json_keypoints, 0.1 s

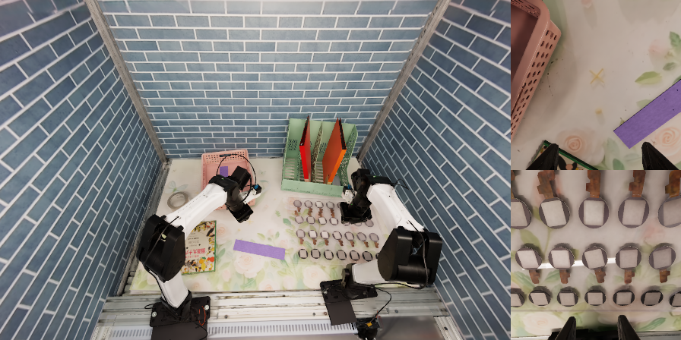R 215 -354 133, -1 1 -100, -16 -99 -1, 33. L 297 68 140, 15 -21 -97, -85 -53 -2, 65. Camera -139 68 891, 66 -8 -75, -11 -99 1
{"right": {"points": [215.5, -354.9, 253.4, 218.9, -327.9, 133.5, 210.6, -380.2, 133.2]}, "left": {"points": [279.4, 93.5, 256.0, 261.6, 45.6, 139.4, 333.4, 90.8, 140.8]}}

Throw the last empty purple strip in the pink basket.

{"right": {"points": [215.4, -354.8, 253.3, 218.6, -328.4, 133.5, 210.5, -379.7, 133.2]}, "left": {"points": [252.1, 85.7, 236.2, 219.1, 43.4, 120.6, 301.0, 68.7, 119.8]}}
